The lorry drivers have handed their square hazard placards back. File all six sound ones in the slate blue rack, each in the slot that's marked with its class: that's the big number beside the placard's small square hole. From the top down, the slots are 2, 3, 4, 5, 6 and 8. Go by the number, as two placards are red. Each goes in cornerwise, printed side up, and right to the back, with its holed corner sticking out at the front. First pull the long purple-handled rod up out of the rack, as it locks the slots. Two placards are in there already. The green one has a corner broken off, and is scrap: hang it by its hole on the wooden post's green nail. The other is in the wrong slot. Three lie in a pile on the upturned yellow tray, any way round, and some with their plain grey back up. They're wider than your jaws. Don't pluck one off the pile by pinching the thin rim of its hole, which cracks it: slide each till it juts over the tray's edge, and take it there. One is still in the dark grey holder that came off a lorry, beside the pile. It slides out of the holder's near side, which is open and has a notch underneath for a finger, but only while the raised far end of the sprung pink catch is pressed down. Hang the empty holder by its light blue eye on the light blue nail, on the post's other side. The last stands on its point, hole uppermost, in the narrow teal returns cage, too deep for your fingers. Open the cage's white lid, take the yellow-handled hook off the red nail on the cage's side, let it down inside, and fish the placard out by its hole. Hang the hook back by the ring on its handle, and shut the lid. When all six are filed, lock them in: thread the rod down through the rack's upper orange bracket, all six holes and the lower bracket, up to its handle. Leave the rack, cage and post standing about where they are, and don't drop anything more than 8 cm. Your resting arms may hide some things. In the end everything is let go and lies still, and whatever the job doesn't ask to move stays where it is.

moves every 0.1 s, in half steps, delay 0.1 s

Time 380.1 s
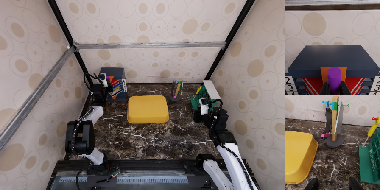C551 R581660353486542590599500516040 L435646410504501600600500496017

L500504506
L500504506
L502504506
L502504506
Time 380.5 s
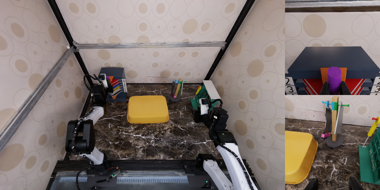C551 R581660353486542590599500516040 L435646410504499600600500496017

L502504506
L499504504
L499504502
L501502502
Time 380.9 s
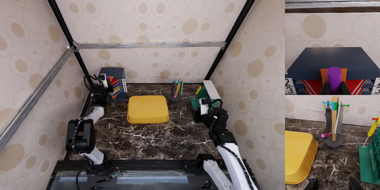C551 R581660353486542590599500516040 L435646410504498600600500496017

L501502502
L501504502
L499504502
hold
L501504502
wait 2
L501502502498500501528
L501502502498500501528
L500488500502500499515
L498452494515500500500
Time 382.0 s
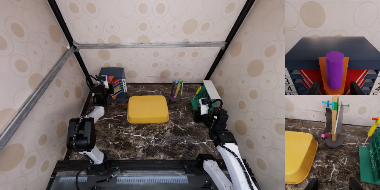C551 R581660353486542590599500516040 L435654411504508600600500496044

L498442492518500499500
L500442494518500499500
L501446479516500500500
L500454467515500500500
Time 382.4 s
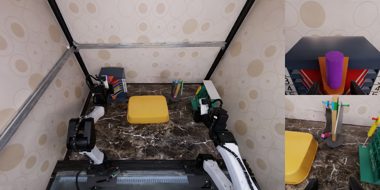C551 R581660353486542590599500516040 L435650411504504600600500496044

L496470437508500500500
L496498414
L496516406
L493520411492500500500
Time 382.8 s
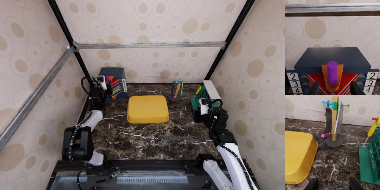C551 R581660353486542590599500516040 L435641399505496600600500495044

L491526436492498500500
L493536456488498501500
L495546481485498500500
L494552493484498500500
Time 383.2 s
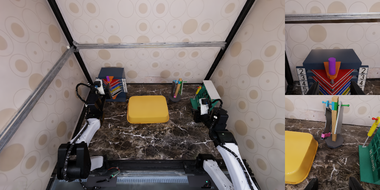C551 R581660353486542590599500516040 L434638390505494600600501495044

L494548500485498500500
L494546500487498499500
L494544500487498499500
L494544500487498499500
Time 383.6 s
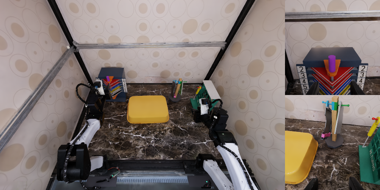C551 R581660353486542590599500516040 L434640390505495600600501495044

L494534500490498501500
L496522501494500500500
L498512501
L501508502
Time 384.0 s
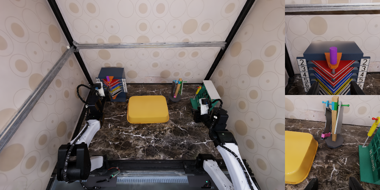C551 R581660353486542590599500516040 L433644389504499600600500496044

L502506501
L502504501
L502504501
hold
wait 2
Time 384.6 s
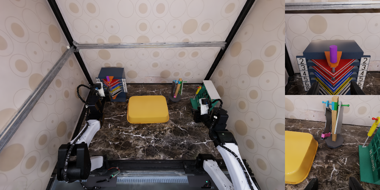C551 R581660353486542590599500516040 L434644389504500600600500496044

hold
hold
hold
hold
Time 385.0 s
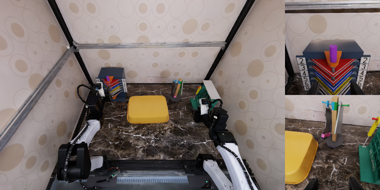C551 R581660353486542590599500516040 L434644389504500600600500496044

hold
hold
hold
hold
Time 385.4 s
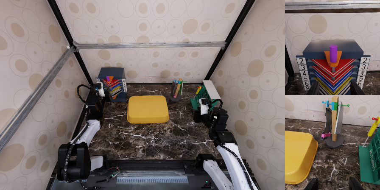C551 R581660353486542590599500516040 L434644389504500600600500496044

hold
hold
hold
hold
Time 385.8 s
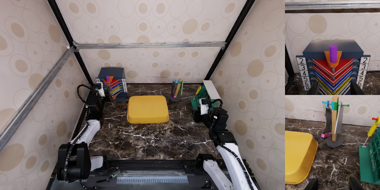C551 R581660353486542590599500516040 L434644389504500600600500496044

done
